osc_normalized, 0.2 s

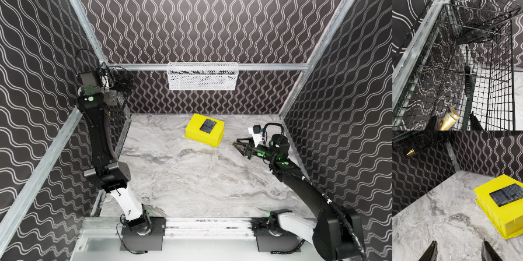R 318 -135 257, 55 81 -20, 73 -59 -35, 44. L 470 481 414, 77 37 -53, 27 -93 -26, 29. Camera -125 58 902, 62 1 -78, 1 -100 0

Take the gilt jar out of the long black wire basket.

[0.000, 0.000, 0.000, 0.000, 0.000, 0.000, 0.04, -0.006, -0.003, -0.004, 0.005, 0.009, -0.004, 0.37]
